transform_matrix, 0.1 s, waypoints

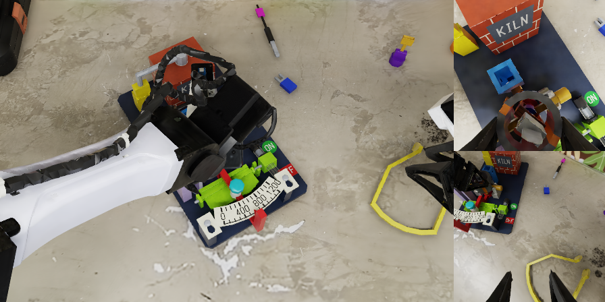R 261 -259 184, 56 47 -68, 64 -77 -1, 42. L 356 27 80, 56 -1 -83, 1 -100 2, 62. Camera 11 17 709, 46 -3 -89, -3 -100 2
right matrix: 0.525 0.643 0.558 0.261 0.434 -0.766 0.474 -0.259 0.732 -0.007 -0.681 0.184; gripper: 0.042
left matrix: 0.826 0.007 0.564 0.356 0.017 -1.000 -0.012 0.027 0.563 0.020 -0.826 0.080; gripper: 0.062

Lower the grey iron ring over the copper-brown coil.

right matrix: 0.525 0.650 0.550 0.261 0.438 -0.760 0.480 -0.259 0.730 -0.011 -0.684 0.184; gripper: 0.043
left matrix: 0.829 0.012 0.559 0.356 0.016 -1.000 -0.002 0.027 0.559 0.010 -0.829 0.070; gripper: 0.022
